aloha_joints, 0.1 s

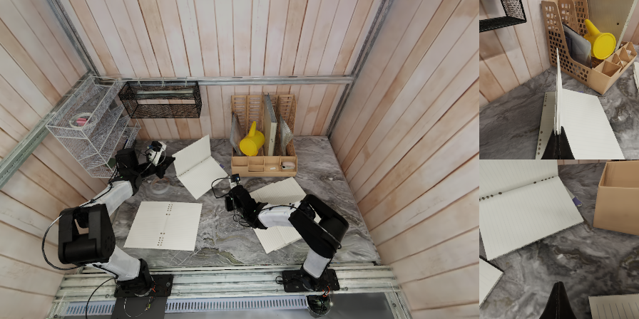R joints 47 98 43 22 16 23, 333 -12 77, 74 40 -54, 35 -92 -19, 0. L joints 7 91 56 9 47 22, 442 233 197, 69 -65 -31, -69 -72 -3, 2. Camera -133 -50 879, 64 -1 -77, -3 -100 -1
[0.125, 1.588, 0.977, 0.150, 0.825, 0.388, 0.02, 0.828, 1.704, 0.742, 0.375, 0.284, 0.399, 0.00]

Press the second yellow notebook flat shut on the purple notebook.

[0.186, 1.704, 1.053, 0.277, 0.930, 0.357, 0.00, 0.839, 1.834, 0.871, 0.427, 0.315, 0.423, 0.00]
